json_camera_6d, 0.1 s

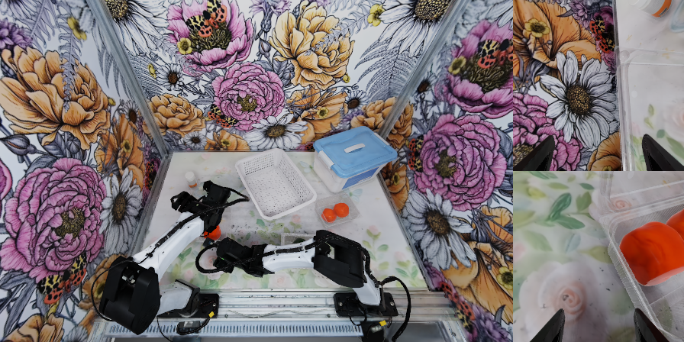R -145 313 836, -63 13 76, 40 -79 47, 61. L -274 124 796, -75 -12 65, 47 60 65, 80. Camera 891, 0 -64 -77
{"right": {"position": [-0.145, 0.313, 0.836], "rotation": [-0.663, -0.600, -0.447, 0.399, -0.789, 0.467], "gripper": 0.061}, "left": {"position": [-0.274, 0.124, 0.796], "rotation": [0.464, -0.793, 0.395, 0.467, 0.598, 0.652], "gripper": 0.080}}

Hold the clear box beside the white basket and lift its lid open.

{"right": {"position": [-0.145, 0.313, 0.836], "rotation": [-0.663, -0.600, -0.448, 0.399, -0.790, 0.466], "gripper": 0.060}, "left": {"position": [-0.269, 0.120, 0.802], "rotation": [0.467, -0.805, 0.366, 0.493, 0.581, 0.648], "gripper": 0.080}}
